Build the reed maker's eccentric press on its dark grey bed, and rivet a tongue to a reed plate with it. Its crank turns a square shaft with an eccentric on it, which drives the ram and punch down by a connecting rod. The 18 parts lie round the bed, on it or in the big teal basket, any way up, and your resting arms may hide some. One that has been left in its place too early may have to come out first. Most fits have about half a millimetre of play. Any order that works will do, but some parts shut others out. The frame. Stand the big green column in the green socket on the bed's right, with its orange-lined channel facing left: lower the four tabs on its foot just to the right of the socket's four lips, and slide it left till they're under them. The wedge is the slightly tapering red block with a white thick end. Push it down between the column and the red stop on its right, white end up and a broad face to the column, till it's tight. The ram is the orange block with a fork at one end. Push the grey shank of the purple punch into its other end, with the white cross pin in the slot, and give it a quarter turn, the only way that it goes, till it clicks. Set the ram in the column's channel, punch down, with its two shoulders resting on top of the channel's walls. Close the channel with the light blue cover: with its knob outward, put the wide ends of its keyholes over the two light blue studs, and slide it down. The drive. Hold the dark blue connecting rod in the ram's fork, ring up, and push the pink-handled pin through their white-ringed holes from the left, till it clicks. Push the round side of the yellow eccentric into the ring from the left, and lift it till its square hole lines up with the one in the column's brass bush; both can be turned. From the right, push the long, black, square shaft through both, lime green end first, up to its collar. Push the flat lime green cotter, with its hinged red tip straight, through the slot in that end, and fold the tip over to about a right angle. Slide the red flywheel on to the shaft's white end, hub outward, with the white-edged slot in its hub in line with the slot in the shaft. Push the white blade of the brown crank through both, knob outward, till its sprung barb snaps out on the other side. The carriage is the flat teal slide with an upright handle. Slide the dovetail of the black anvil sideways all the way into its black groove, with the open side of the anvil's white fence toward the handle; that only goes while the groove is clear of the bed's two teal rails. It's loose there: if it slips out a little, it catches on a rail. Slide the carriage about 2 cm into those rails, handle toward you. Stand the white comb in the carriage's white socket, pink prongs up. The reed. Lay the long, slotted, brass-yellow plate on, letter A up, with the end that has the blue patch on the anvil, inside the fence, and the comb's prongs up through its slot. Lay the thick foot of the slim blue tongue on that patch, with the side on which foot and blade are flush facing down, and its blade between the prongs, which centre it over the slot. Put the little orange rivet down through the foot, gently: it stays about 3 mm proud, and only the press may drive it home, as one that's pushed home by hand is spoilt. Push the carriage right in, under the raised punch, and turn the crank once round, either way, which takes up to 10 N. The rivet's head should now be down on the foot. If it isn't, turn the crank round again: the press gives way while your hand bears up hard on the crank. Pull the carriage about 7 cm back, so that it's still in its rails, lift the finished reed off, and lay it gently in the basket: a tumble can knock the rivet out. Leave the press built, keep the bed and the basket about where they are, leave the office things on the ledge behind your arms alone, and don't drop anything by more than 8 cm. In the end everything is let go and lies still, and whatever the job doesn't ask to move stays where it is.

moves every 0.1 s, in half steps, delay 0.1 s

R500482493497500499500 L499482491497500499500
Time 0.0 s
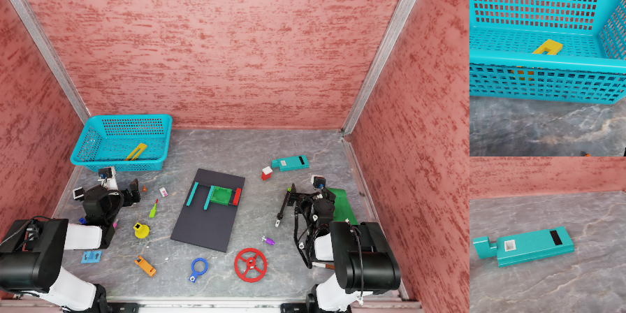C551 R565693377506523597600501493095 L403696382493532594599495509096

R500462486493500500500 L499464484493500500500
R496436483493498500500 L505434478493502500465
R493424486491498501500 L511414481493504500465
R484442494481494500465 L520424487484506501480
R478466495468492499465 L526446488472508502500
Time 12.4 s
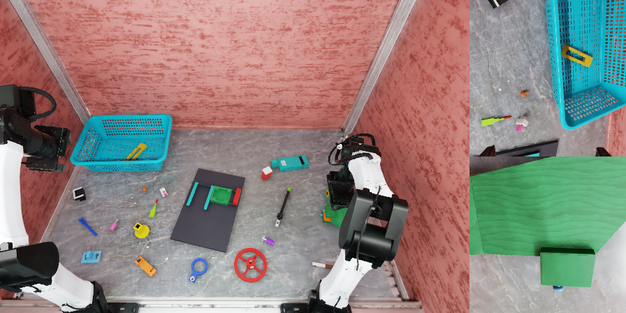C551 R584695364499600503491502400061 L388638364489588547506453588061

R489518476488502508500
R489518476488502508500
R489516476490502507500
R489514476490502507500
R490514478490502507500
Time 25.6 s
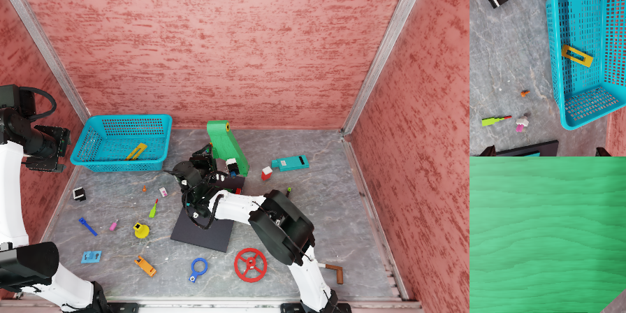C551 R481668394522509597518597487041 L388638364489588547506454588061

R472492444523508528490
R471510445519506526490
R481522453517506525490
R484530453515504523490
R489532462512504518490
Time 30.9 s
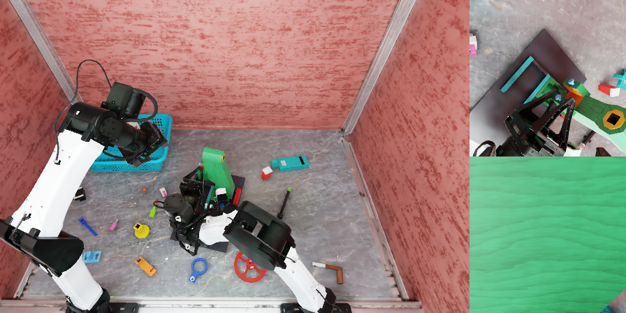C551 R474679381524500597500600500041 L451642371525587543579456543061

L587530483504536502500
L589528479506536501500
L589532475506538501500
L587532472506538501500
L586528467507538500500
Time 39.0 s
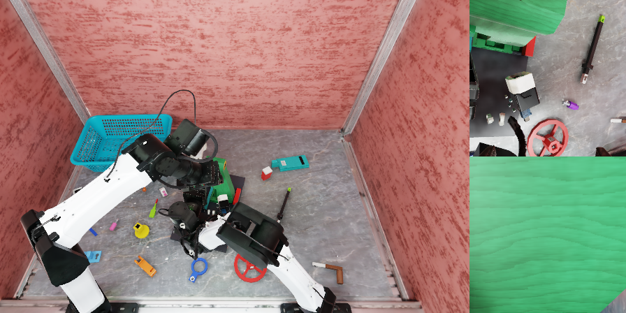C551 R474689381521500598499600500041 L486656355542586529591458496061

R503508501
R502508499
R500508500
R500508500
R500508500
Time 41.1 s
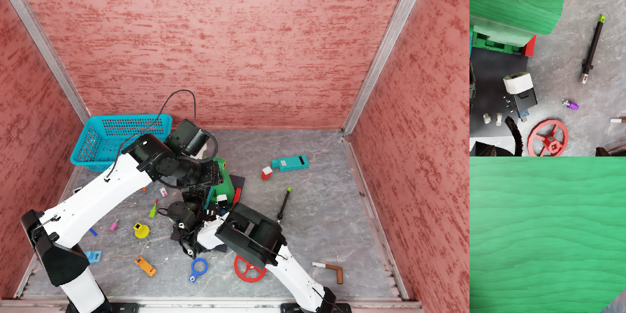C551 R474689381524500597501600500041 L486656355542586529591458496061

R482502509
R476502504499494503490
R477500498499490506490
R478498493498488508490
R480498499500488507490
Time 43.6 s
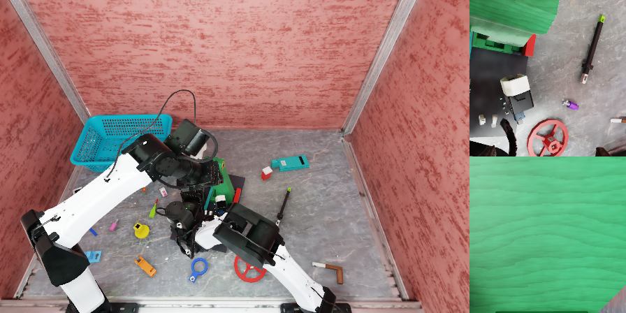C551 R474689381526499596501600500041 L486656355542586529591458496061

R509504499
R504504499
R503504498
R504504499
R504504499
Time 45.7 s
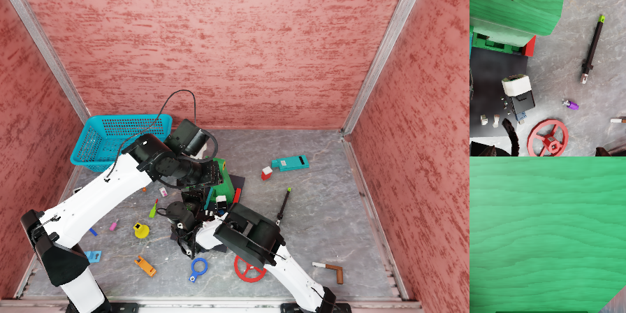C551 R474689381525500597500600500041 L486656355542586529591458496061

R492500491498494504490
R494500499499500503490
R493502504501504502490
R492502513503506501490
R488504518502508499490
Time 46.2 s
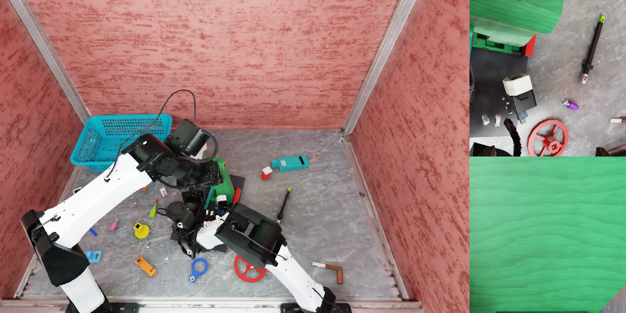C551 R474689381526500597500600500041 L486656355542586529591458496061

R489504519503508498490
R481504510503500501490
R477504505502494503490
R479502504502490506490
R483500499501488509490
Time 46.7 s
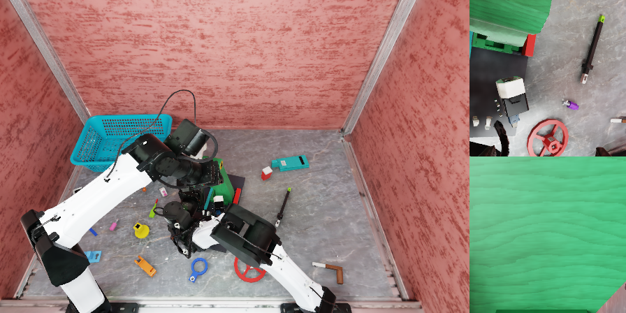C551 R473690381530499595504600500041 L486656355542586529591458496061

R482498495501486512490
R486496493499486513490
R484498498499488510490
R482500502499490506490
R479502502499488503490
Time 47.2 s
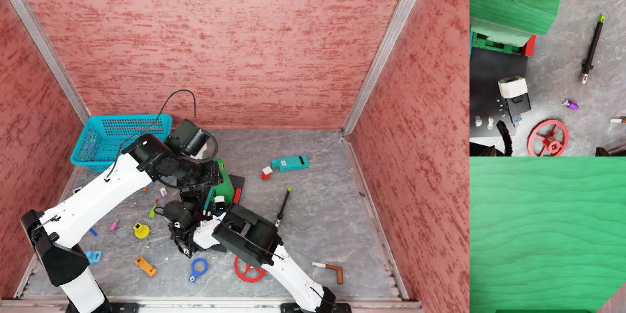C551 R473689381530499595501600500041 L486656355542586529591458496061

R478502503499488503490
R478502503499488503490
R479502502499488503490
R479502502499490503490
R479502502499488503490
R478502503499488503490
R479502502499490503490
R479502502499490503490
R479500502499490503490
R479502502499490503490
R479502502499490503490
R479500502499490503490
R494502502499494503490
R509504499499498503490
R504504499
R502504499
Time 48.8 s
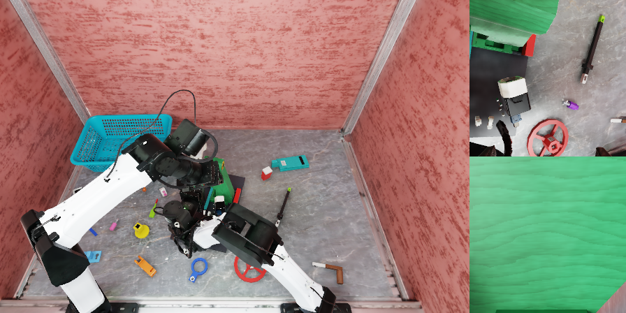C551 R474689381530500595501600500041 L486656355542586529591458496061

R494504492498492504490
R492504484496488505490
R491502479496486505490
R490502478495486503490
R494502487498494504490
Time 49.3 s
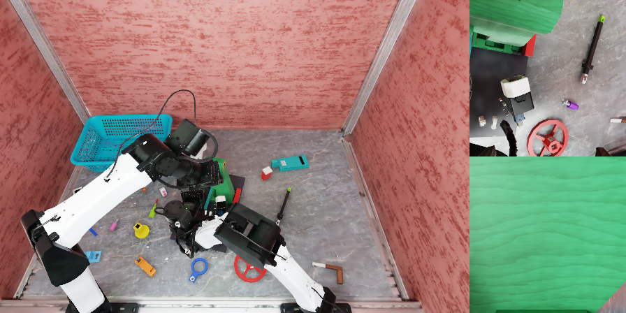C551 R474689381527501596500600499041 L486656355542586529591458496061

R498502497499502503490
R496502505503508501490
R494502513504512499490
R493504519505514497490
R492506524505512497490
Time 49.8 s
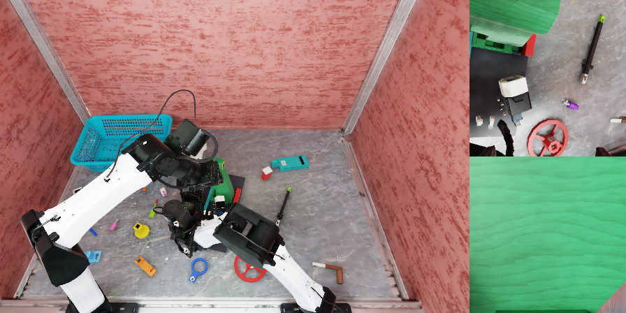C551 R473690381530500595503600499041 L486656355542586529591458496061

R486504514504502502490
R483504507502494506490
R483504507502490506490
R484502501501488509490
R486500497499486510490
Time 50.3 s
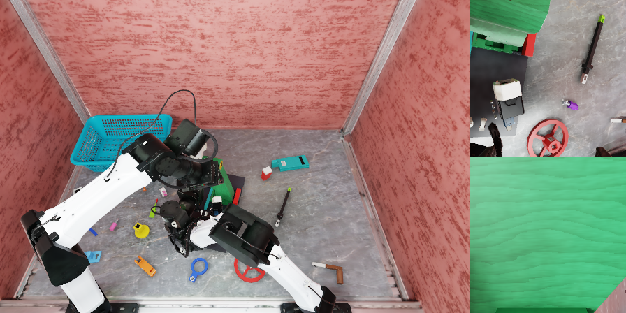C551 R473690381534499594504600500041 L486656355542586529591458496061

R488498493501484512490
R490498492501484512490
R484500498500486507490
R481504503498488501490
R481504503498490501490
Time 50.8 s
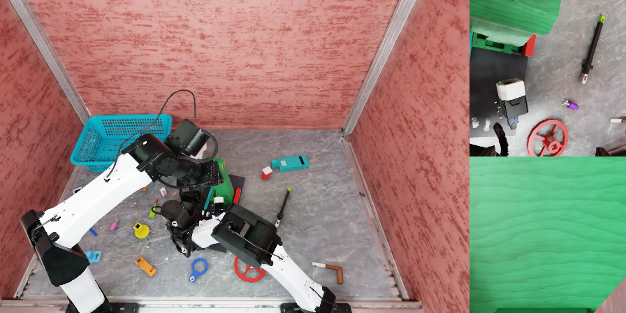C551 R474689381533500594500600500041 L486656355542586529591458496061

R481504503498490501490
R481504503498490501490
R481504503498490501490
R481504503498490501490
R481504503499490503490
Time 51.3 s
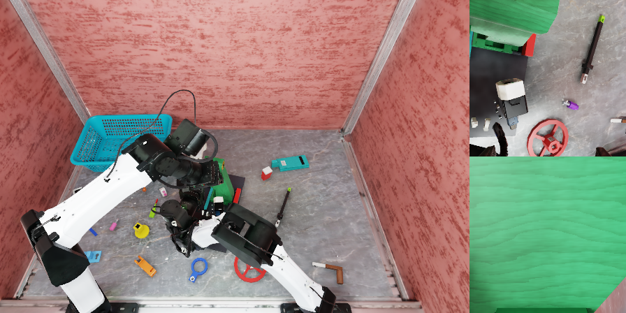C551 R473689381533500594501600500041 L486656355542586529591458496061

R481504503499490503490
R482504502499490503490
R481504503499490503490
R481502503499490503490
R482502502499490503490
R482502502499490503490
R482504502499490503490
R496504501499496503490
R510506501499500503490
R506506501
R501508502
R496506491497494502490
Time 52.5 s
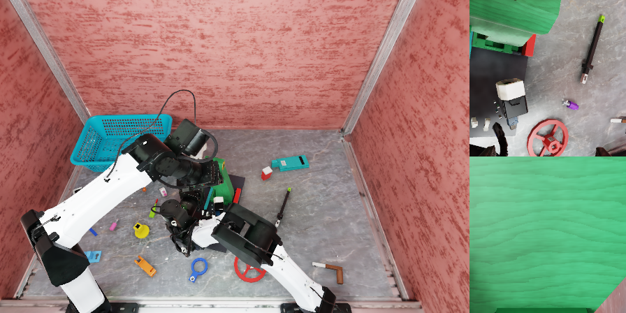C551 R474689381533500594500600500041 L486656355542586529591458496061

R492506481495488503490
R492504477495486503490
R491502472496486505490
R496502483498494504490
R501502494501502502490
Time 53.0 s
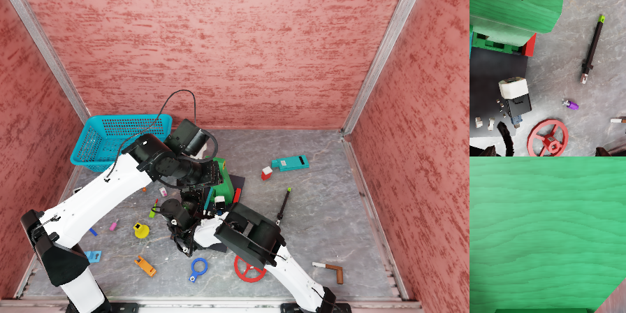C551 R474689381530502595499600499041 L486656355542586529591458496061

R499502506503510498490
R497504517505514497490
R494506523507518496490
R493508529507516496490
R488506518506506501490
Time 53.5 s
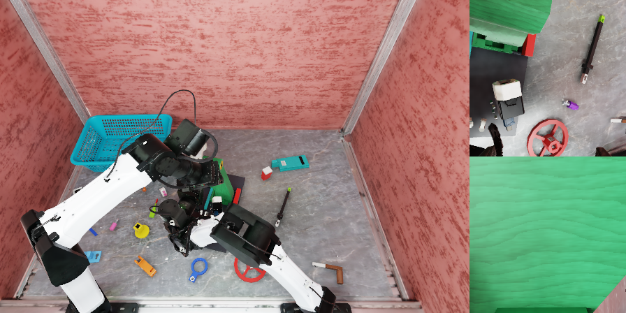C551 R473690381538499592503600500041 L486656355542586529591458496061

R482508509502492503490
R482506502499482506490
R483504499500480507490
R487502494498480508490
R488500493498480508490
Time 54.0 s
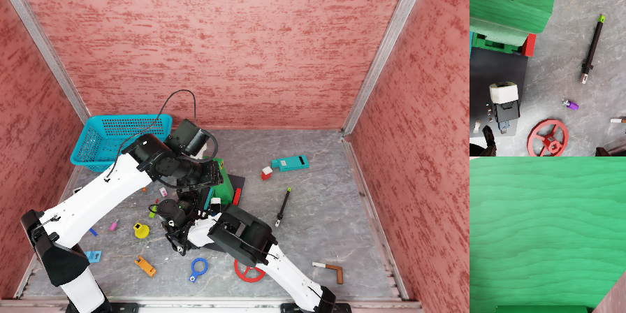C551 R473689381539499592501600501041 L486656355542586529591458496061

R487502494497482507490
R484504501497486502490
R482506505498490501490
R483506504500490500490
R483506504500490500490
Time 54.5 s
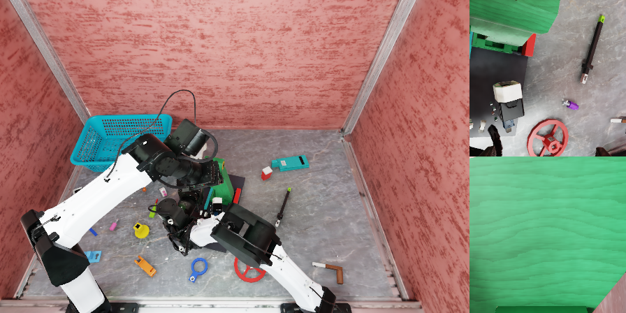C551 R473689381537500593500600500041 L486656355542586529591458496061

R483506504500490500490
R483506504500490500490
R483506504500490500490
R483506504498490501490
R483504504498490501490
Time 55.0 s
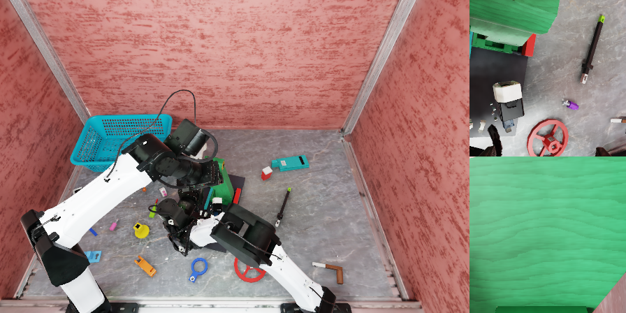C551 R473689381537500593500600500041 L486656355542586529591458496061

R483506504498490501490
R483504504498490501490
R483504504498490501490
R483506504498492501490
R483506504498492501490
R483506504498490501490
R485504503498490501490
R485504503498492501490
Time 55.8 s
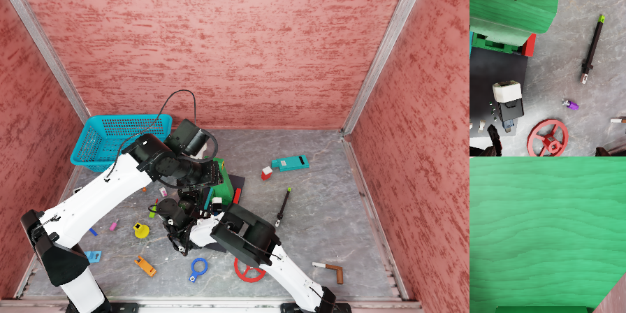C551 R473689381537500593501600500041 L486656355542586529591458496061

R488502503499496503490
R492500506499502503490
R487506509499504498490
R483514511499504496490
R485514510
R487512509499498498490
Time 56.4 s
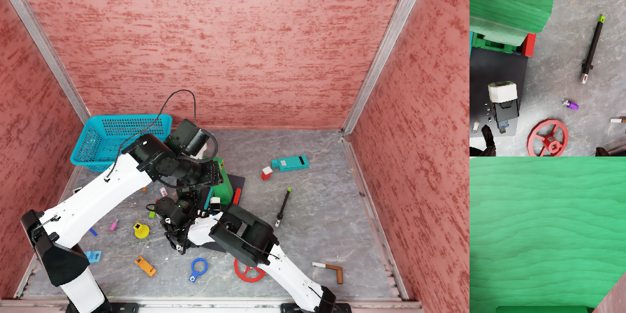C551 R472689381541499591501600500041 L486656355542586529591458496061

R489504509499496503490
R493496507500494507490
R492492503501492509490
R490488499501490512490
R486492497500488507490
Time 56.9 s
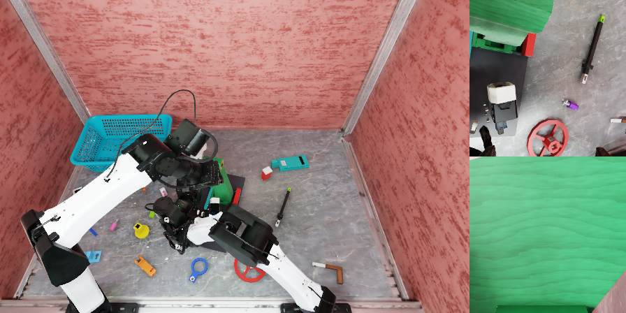C551 R473689381541500591501600500041 L486656355542586529591458496061

R479496494499488506490
R475504495498488501490
R473508496498488497490
R471510495498488497490
R470512498498488497490
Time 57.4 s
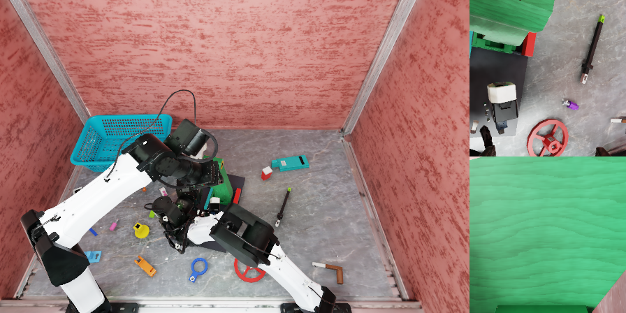C551 R472689381541500591501600500041 L486656355542586529591458496061

R470514498498490497490
R475506502500492500490
R480500506499492503490
R480500506501492504490
R480500506501492504490
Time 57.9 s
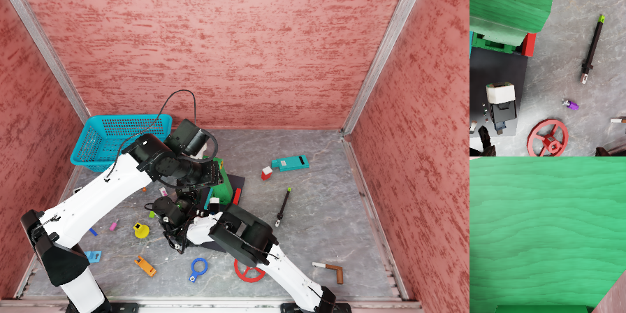C551 R472689381542500591501600500041 L486656355542586529591458496061

R479500504499490503490
R479500504499490503490
R479500504499490503490
R480500506501490504490
R480500506501490504490
R479500504499490503490
R479500504499490503490
R480500506499490503490
R480500506501490504490
R479500504499490503490
R479500504501490504490
R479484504504490509490
R478466503508490516490
R473466499508488516490
R470468494508488516490
R468472492508488512490
R468476492506488508490
R471476500506488508490
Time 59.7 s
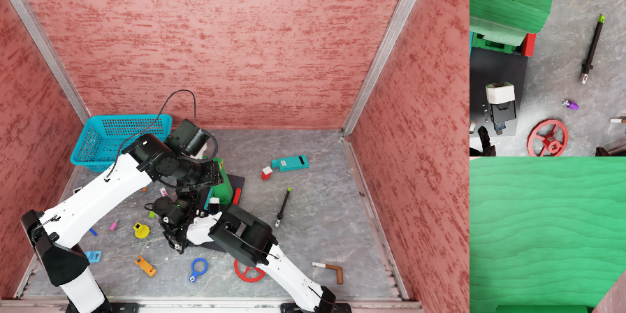C551 R472689381542499591501600500041 L486656355542586529591458496061

R474478505504488507490
R476472507505488511490
R475468509507488514490
R471466503509488518490
R465464497510488519490
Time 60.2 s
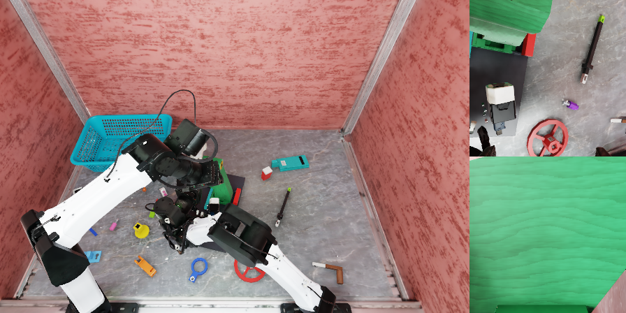C551 R472689381542499591501600500041 L486656355542586529591458496061

R463468495508488516490
R462472494506488513490
R466474499504488509490
R468476502503488508490
R468476502503488508490
R467474505504488509490
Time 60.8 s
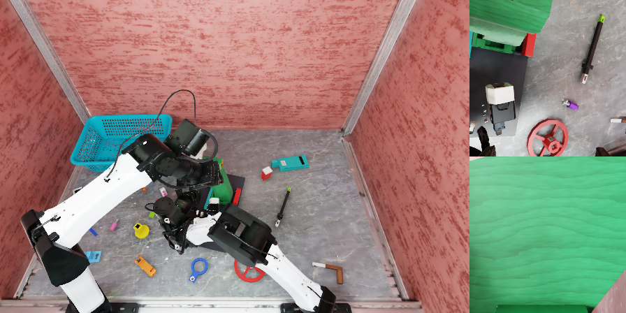C551 R472689381542499591501600500041 L486656355542586529591458496061

R469472508506488513490
R464470504506486513490
R461470499506486513490
R461470499506486513490
R461470499506486513490
R461470499506486513490
R462470501506486513490
R462470501506486513490
R461470499506486513490
R461470499506486513490
R461470499506486513490
R462470501506486513490
R461470499506486513490
R461470499506486513490
R462470501506486513490
R462470501506486513490
R500500500500500500490
hold
hold
hold
hold
R500500500
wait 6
R503500501
R505500504
R504500502500500500514
R504500502500500500514
R504500502500500500513
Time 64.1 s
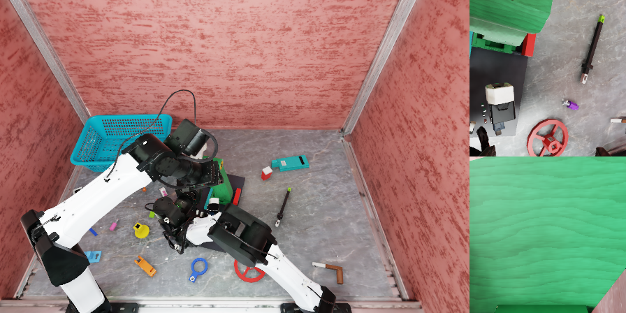C551 R471690382539500592499600501053 L486656355542586529591458496061

R515494497498508497500
R523488495498514494500
R524490493498514494500
R515484483498512494500
R511484473498512494500
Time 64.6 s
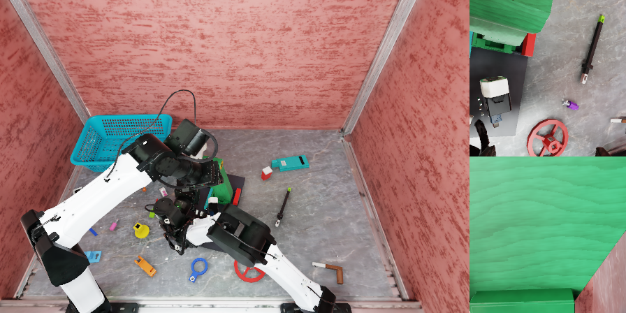C551 R470691382537500593498600501054 L486656355542586529591458496061

R508484473499510496500
R503484469499508496500
R501486468499504496500
R498486465
R495486463499502496500
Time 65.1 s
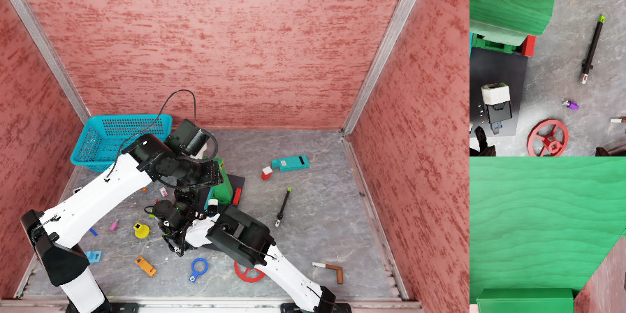C551 R471691380539499592500600501055 L486656355542586529591458496061

R491486465
R491488465499500496500
R492486469
R496486479
R496486483
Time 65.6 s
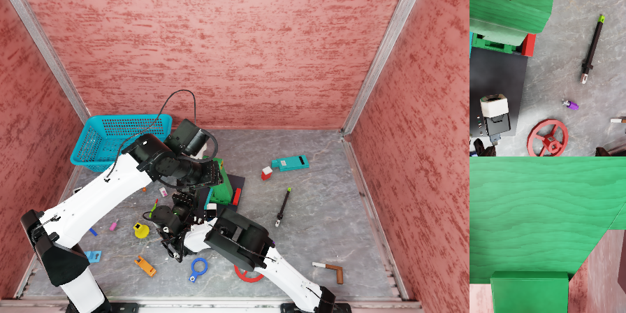C551 R469692376539499592504600500055 L486656355542586529591458496061

R498482489
R501482494
R501484494
R499486496
R498488497
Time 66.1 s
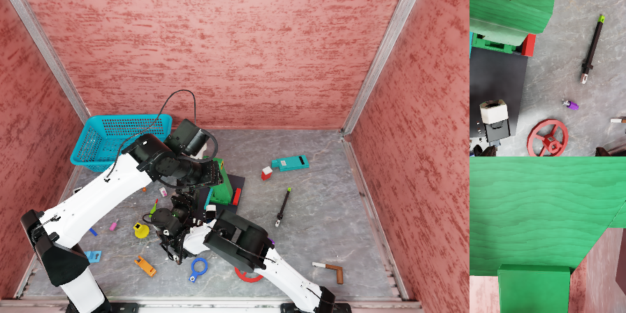C551 R469691375539499592504600500055 L486656355542586529591458496061

R496490498
R497492499
R498494501
R498494501
R498494501
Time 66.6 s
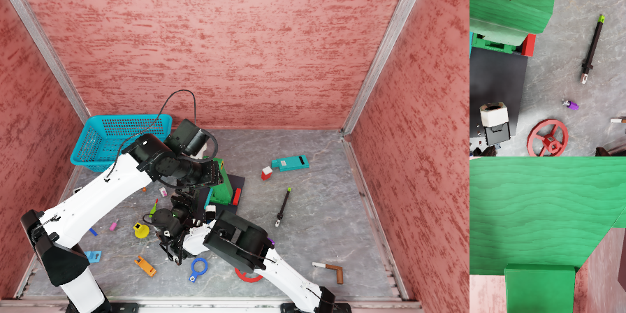C551 R469690374539499592503600500055 L486656355542586529591458496061

R498496501
R498496501
R498496501
R498496501
R498496501
R498496501
R498496501
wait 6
R498498489501488502460
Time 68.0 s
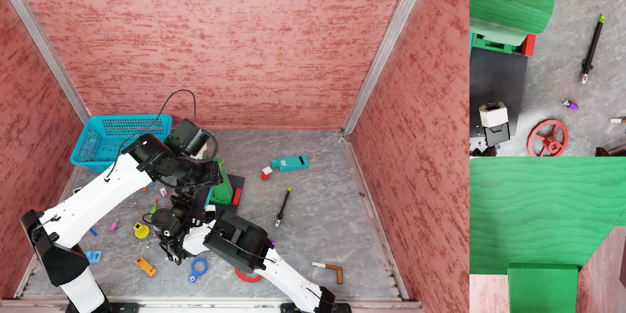C551 R469690374539499592503600500055 L486656355542586529591458496061

R495496482501478502460
R500494464501464502465
R504488452502456503485
R522488461501452497500
R539488476501452490500
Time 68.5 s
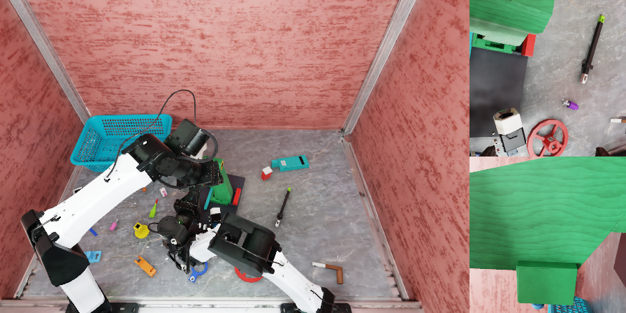C551 R471689367522499597506600500000 L486656355542586529591458496061

R549492487502450484500
R549494487501450480500
R548494492501450480500
R541492492501448480500
R535492491501446480500
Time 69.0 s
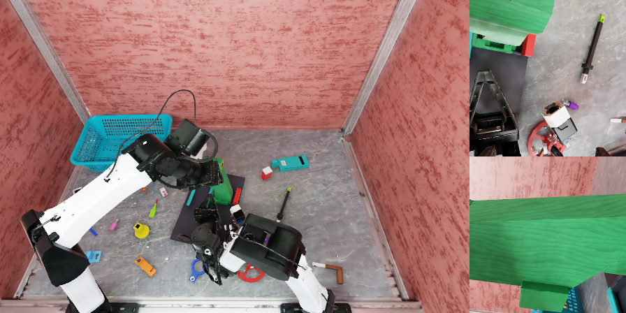C551 R483688364494501600520598501000 L486656355542586529591458496061

R532496491502446477500
R529500490502446477500
R527502490501446476500
R522504490501444476500
R520504487501444476500
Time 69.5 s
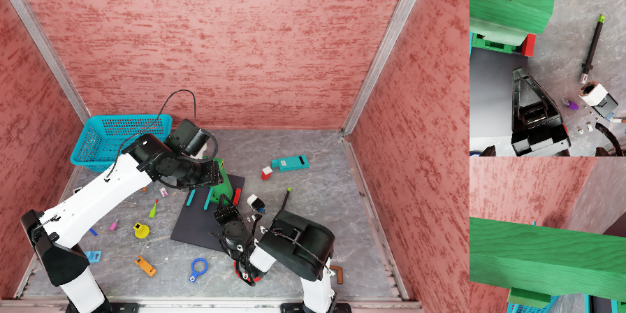C551 R493688364467506594535594506000 L486656355542586529591458496061

R516512487500442474500
R513520484498442472500
R511526483497442471500
R510528482497440471500
R507530481497440471500
